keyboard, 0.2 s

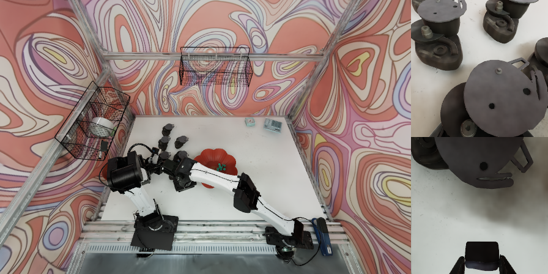R -108 841 327, -11 99 8, 93 7 36, 30. L -264 880 503, 34 54 77, 92 -3 -38, 56. Camera 895, 0 79 61, 100 0 0

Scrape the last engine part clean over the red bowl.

R> f12 s2 l1 x30 L> x40
